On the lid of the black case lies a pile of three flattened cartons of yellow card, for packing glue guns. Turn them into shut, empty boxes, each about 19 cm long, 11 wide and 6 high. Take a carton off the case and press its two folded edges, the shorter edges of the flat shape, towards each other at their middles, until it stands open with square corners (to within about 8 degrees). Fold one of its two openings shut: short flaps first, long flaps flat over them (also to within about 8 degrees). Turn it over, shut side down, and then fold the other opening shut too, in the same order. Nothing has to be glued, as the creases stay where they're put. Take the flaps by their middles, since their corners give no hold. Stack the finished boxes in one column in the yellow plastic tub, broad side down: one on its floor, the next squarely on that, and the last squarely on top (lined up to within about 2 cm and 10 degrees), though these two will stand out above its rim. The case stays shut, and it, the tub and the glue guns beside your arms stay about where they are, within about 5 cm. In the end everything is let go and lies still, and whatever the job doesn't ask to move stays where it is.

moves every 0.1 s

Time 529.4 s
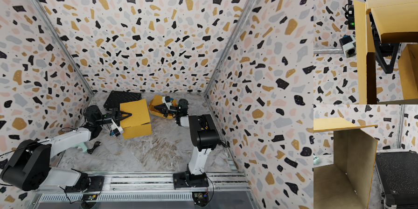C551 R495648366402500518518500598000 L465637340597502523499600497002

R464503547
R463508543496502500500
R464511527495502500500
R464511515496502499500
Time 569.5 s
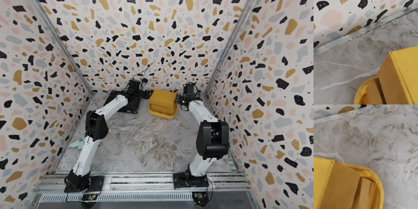C551 R546657390491570571597522491052 L489660409559552561579479442052

R489507495497497503500 L512501491500505498500
R490507495497497503500 L512501491500505498500
R489507495497497503500 L512501491500505498500
R489507495497497503500 L512500491500505498500
R489507495497496503500 L512500491500505498500
R489507495497496503500 L512500492500505498500
R489507495497497503500 L512500492500505498500
R490507495497497503500 L513500491500505498500
R490507495497497503500 L513500491500505498500
R490510495497497503500 L512503492500505498500
R490513495497497503500 L512505492500505498500
R491517495497497503500 L512509492500505498500
R491521495497497502500 L511513492500505499500
R492523495497497502500 L511514492500504499500
R492522496498498502500 L511514492500504499500
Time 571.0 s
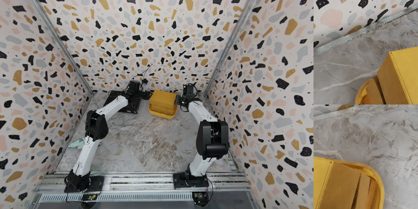C551 R546659390490571570597522491052 L489661410559551562579480442052

R492521496498498502500 L510515491499504499500
R492519496498498502500 L509516489497504500500
R493516497498498502500 L507516489497503501500
R494512497 L505516490496503502500
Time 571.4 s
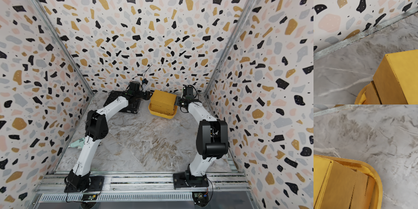C551 R546662389491571569597522491052 L490662410561548563577480440052

R495512497 L502516491496502502500
R496511497498499501500 L500515492495501503500
R499511496 L497515493495501503500
R501511495 L494515495495500503500
R505510494 L491514496495500503500
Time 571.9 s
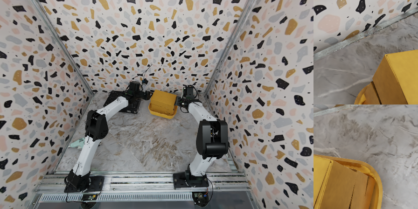C551 R546662389490571569597523491052 L490662410562548563577479440052

R508510493 L487514497495500503500
R512509491 L483513499495500504500
R515508490 L480513500496499504500
R518506489497502498500 L476511502496498504500
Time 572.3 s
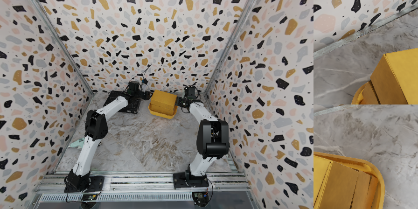C551 R546662389485571569596526495052 L490662410565547560574478437052

R521503488497504497500 L473509504496496505500
R524502488497505496500 L471506505496495505500
R526501487497506495500 L469504507496494506500
R525501487497507495500 L470504507497493506500
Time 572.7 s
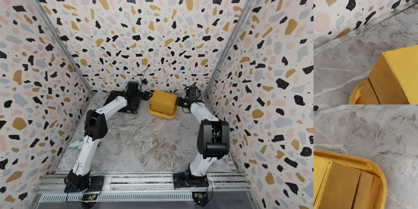C551 R546662389481570569596528498052 L490662409567547557572477434052

R525501488497507494500 L470504508497492506500
R526502488497508494500 L470502509498491506500
R526502488497508493500 L470502510498491506500
R526502488497509493500 L470502510498490506500
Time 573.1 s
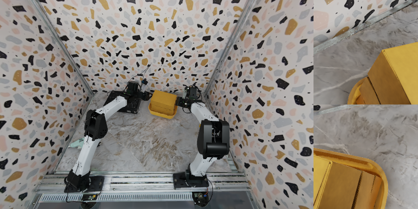C551 R546662389480570569596529499052 L490663408568548556571476434052

R526502488497509493500 L470502510498490506500
R524504488496509494500 L472499511499490505500
R522508490495508494500 L476493513502491503500
R519512492495508494500 L479485515504491502500
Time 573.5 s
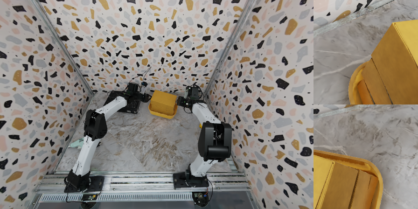C551 R548660387482569570596527497052 L487667407565554554573476436052

R514512494495506495500 L482484515505492501500
R509508496497504496500 L489488511504494500500
R505502499499502498500 L497495506503497500500
R503500501 L502500503
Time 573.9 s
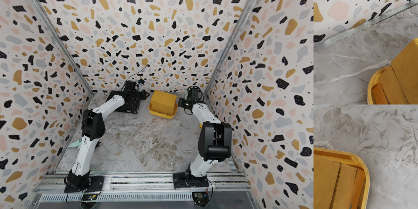C551 R551663385488573568597524492052 L483663410561553559577479440052

L504502502
L504502501
L504502500
L504503500
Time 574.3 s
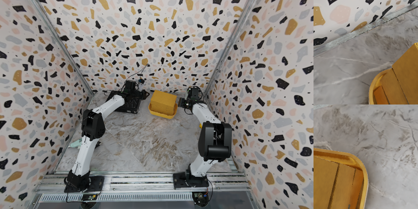C551 R552663385488573568597523492052 L482662410560552561578480440052

L503504499
L502505499
L501505500
L501505500
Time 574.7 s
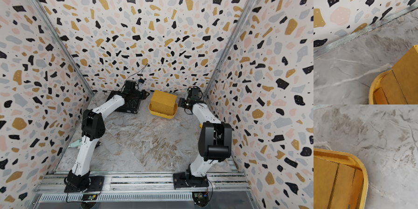C551 R552663385488573568597523492052 L483662411560551561577480440052

L501505499
L501505499
L500505500
R503499494 L497505493
R506498488 L494503486
R513496472 L486500470
R518491461 L481480460
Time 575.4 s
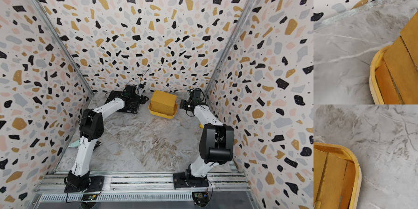C551 R555664380489573567597523490052 L480673403558559556578478442052

R520488454 L479458457507500496500
R519488453 L481446460511500494500
R512494461 L485452470511500494500
R506500468498497501500 L488466477508500496500
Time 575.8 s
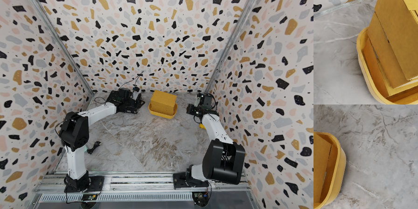C551 R564658368492571570597522489052 L474664389560555558578479441052

R499504481497496501500 L494479489505500497500
R495506488497496502500 L496488494503500498500
R494505494498497502500 L498489498
R495504495498498502500 L498488498
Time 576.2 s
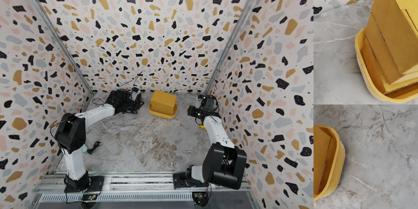C551 R564659365490571569597522491052 L473663388560554559577479440052

R496504495 L499486498
R496503495 L498487498
R497503496 L498487498
R498502497 L499489499
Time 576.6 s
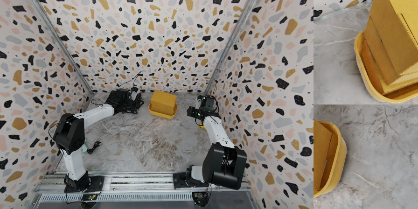C551 R564660364488572568597523492052 L473661387561553560577479440052

R499500499 L499493500
hold
L499503500
L499503500
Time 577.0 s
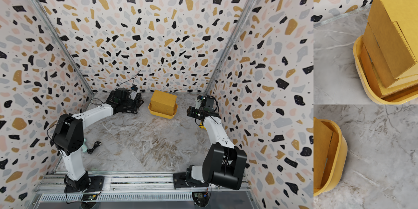C551 R563660364488572568597524492052 L473659387561551560577479439052

L499503501
L499503501
L499503500
L499503500
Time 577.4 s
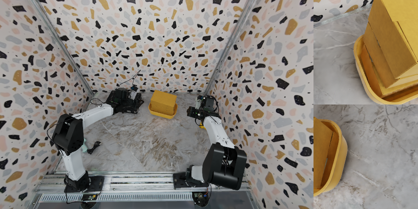C551 R563660364488572568597524492052 L473659387561551560577479440052

L500503500
L500503500
L500502500
L500502500
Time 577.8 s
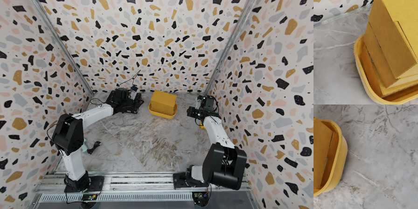C551 R563660364488572568597524492052 L473659387561551560577479440052

L500502500
L500502500
L500502500
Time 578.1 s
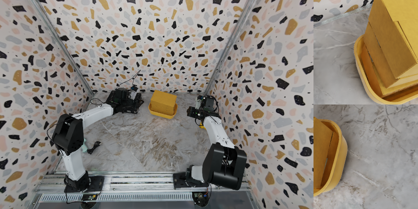C551 R563660364488572568597524492052 L473659387561551560577479440052

L500502500
L500502500
L500502500
L500502500
L500502500
L500502500
done
